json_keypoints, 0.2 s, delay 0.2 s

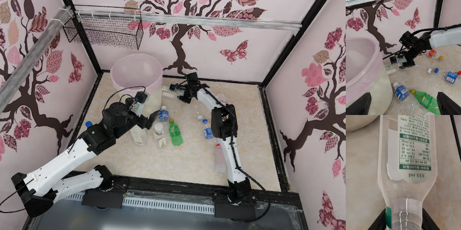R 558 -21 43, 42 43 -80, 91 -21 36, 39. L 263 110 326, 82 -49 -29, -54 -83 -12, 84. Camera -156 -14 935, 54 3 -84, 9 -100 2
{"right": {"points": [508.0, -72.4, 139.2, 531.8, -14.4, 32.7, 585.1, -26.7, 54.1]}, "left": {"points": [164.5, 169.3, 361.1, 234.8, 67.0, 319.9, 291.1, 153.4, 332.6]}}

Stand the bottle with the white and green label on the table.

{"right": {"points": [508.3, -117.7, 252.8, 549.4, -63.1, 153.7, 567.4, -68.9, 160.0]}, "left": {"points": [189.4, 186.2, 337.9, 241.3, 69.8, 308.2, 308.7, 135.0, 354.3]}}
